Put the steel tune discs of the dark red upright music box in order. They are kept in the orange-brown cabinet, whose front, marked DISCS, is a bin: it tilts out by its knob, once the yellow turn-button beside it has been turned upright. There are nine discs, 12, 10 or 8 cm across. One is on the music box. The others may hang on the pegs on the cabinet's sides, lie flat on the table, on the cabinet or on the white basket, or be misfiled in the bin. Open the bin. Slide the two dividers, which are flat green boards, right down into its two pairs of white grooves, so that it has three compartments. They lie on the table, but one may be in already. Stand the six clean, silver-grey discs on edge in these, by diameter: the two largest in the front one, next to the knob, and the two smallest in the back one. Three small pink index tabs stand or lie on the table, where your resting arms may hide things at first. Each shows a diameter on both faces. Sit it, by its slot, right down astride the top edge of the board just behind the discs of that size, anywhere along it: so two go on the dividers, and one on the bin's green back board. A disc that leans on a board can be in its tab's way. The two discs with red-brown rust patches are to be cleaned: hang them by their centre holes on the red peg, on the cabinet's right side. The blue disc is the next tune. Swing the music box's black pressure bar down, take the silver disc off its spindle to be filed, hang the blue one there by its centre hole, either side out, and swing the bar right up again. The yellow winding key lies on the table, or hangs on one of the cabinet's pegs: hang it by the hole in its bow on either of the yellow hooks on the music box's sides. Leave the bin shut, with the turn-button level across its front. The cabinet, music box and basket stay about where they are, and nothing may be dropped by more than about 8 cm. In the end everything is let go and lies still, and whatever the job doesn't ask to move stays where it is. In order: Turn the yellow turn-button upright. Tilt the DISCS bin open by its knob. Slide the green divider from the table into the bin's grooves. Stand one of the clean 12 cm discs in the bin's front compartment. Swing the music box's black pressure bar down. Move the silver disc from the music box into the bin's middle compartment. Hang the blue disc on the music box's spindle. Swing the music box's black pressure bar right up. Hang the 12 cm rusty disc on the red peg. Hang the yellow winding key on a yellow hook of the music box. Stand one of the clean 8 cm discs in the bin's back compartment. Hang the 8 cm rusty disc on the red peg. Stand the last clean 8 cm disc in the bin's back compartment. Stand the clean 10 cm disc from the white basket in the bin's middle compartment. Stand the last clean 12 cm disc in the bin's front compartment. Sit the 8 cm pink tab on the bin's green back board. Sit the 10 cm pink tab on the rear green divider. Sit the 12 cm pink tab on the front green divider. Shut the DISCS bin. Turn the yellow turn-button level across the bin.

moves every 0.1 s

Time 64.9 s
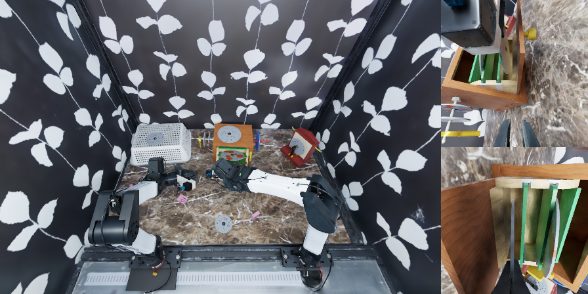C550 R517681369507567574504426567003 L476684361586532539496581442014

R499512511
R499509508
R498508505
R498507502
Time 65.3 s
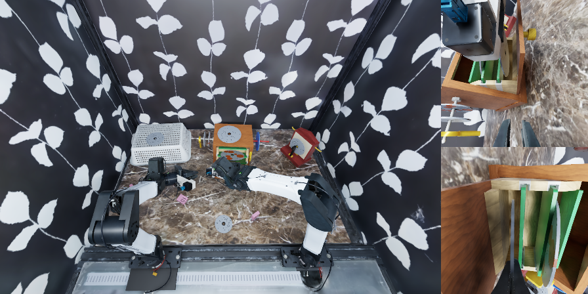C550 R517682371506567574504426567003 L476684361586532539496581442014

R499507501
R499507501
R499507501
R500507500
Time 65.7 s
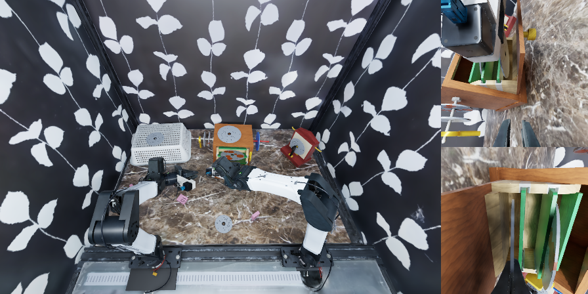C550 R517683371505567574504426567003 L476684361586532539496581442014

R501506500
R501504499
hold
hold
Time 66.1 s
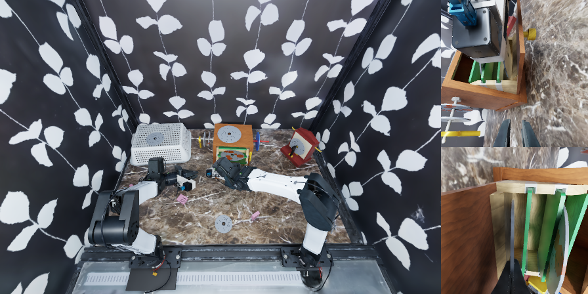C550 R517684371504568573503427568003 L476684361586532539496581442014

hold
hold
R501500500500501500514
R502500499500502499509
R502498495500502499507
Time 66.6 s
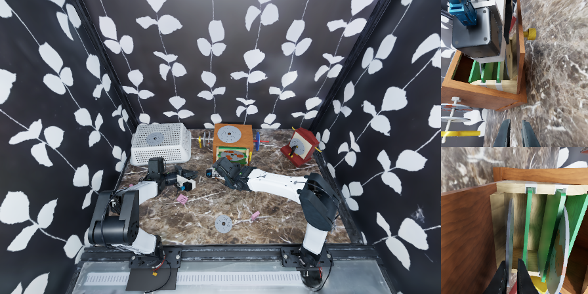C550 R517684371504568573503427568013 L476684361586532539496581442014

R503495490
R504489484499502499500
R504482478
R502470472501503501500
